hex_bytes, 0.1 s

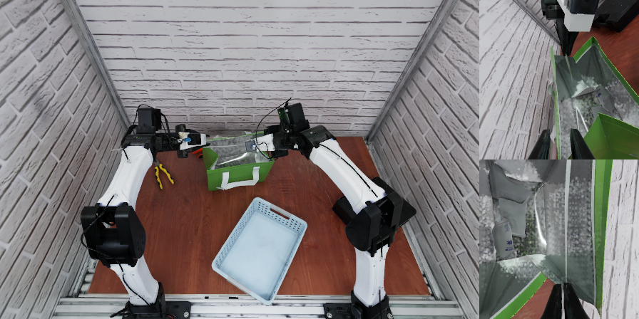R 85 630 586, -48 68 55, -15 -69 71, 1. L -109 590 557, 86 34 38, 7 66 -74, 19. Camera 886, 0 78 63, 100 -1 0

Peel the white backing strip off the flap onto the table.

800800800800800800FFF801802805800800800C62
